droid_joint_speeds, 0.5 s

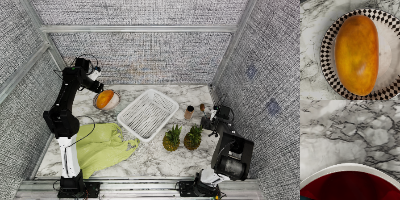R joints -24 88 48 -20 -6 -8, 336 -435 58, 49 -13 -86, -25 -97 0, 93. L joints 0 130 140 -72 3 21, 530 289 203, 45 -6 -89, -35 -93 -12, 92. Camera -125 -58 868, 64 0 -77, -1 -100 0

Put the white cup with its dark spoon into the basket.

[0.00, 0.00, 0.00, 0.00, 0.00, 0.00, 0.00, 0.00, 0.00, 0.00, 0.00, 0.00, 0.00, 0.00]
